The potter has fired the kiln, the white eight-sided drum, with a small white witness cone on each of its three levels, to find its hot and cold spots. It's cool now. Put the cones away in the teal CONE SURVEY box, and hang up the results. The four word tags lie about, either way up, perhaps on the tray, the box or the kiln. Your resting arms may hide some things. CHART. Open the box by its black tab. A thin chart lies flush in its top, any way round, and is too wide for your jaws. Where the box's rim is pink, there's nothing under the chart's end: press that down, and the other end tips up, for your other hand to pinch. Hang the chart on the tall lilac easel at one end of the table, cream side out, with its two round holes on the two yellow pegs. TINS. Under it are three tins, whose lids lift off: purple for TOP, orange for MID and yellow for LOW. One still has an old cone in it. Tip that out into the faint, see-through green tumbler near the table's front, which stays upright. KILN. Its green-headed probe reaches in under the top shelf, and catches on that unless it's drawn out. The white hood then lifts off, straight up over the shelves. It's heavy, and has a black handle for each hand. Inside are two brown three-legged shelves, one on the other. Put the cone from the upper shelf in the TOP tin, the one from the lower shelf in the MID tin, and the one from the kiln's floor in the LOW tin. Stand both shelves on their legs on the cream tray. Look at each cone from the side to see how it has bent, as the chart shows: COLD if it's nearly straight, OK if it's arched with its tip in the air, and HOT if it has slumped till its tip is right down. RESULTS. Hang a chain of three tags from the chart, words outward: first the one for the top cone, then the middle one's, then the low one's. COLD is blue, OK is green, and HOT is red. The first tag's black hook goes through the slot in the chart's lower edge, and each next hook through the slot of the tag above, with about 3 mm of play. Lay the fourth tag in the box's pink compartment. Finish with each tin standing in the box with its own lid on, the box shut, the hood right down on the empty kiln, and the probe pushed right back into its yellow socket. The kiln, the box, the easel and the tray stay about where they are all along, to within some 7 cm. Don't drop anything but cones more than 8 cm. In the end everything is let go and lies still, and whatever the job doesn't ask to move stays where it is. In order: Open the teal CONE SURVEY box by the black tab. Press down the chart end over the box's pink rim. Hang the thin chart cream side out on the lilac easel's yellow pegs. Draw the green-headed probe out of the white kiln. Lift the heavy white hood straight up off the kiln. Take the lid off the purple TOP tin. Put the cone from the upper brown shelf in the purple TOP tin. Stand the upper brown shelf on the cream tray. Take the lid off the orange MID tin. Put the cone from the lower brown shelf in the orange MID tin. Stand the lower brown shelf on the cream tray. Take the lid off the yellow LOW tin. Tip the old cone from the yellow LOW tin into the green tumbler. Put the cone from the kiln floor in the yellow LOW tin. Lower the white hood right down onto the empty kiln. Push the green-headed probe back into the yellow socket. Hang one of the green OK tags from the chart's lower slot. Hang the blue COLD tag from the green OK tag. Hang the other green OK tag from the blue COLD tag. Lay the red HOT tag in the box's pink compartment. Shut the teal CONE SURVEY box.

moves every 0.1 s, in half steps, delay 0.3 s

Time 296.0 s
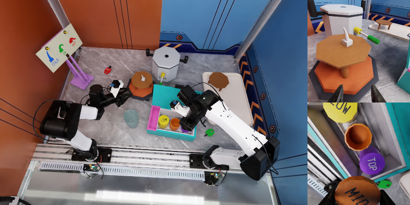C562 R545691323496600503563500578057 L471699375578527556560491420039

L504482532462450534500
L502484528462450534500
L503482522464448532500
L505484518464446532500
L511494513466448530500
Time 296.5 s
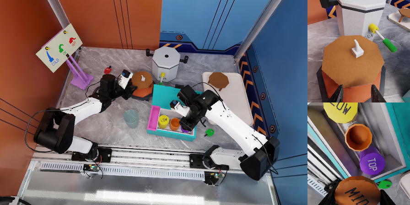C562 R545691323496600503563501578057 L478691382555553564579492439039

L509500512469452526500
L504498508475458522500
L496496504483466517500
L494496508489474513500
L497496510493480510500
